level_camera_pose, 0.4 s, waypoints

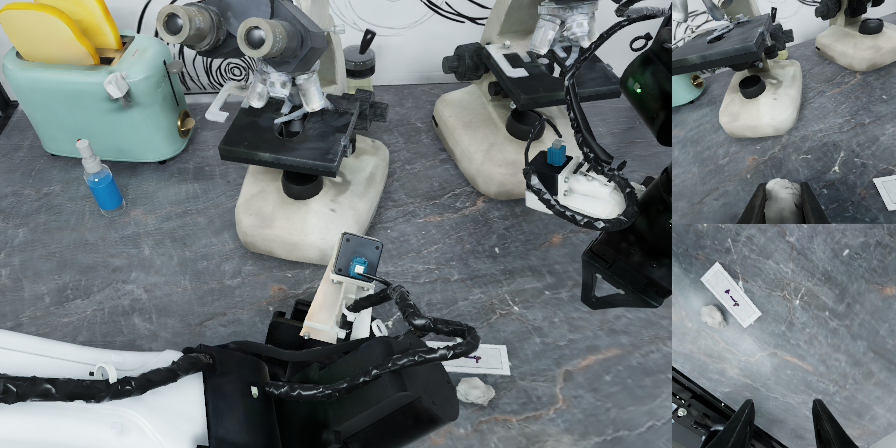R 247 410 286, -12 99 10, 68 1 74, 45. L -9 424 275, 8 37 93, 96 21 -16, 22. Camera 553, -1 75 66, 100 2 0
R562603322488599510568501574045 L498606319508537593596521484022

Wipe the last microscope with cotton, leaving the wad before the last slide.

R562603322488599510567501574045 L497585332528509596588537471015
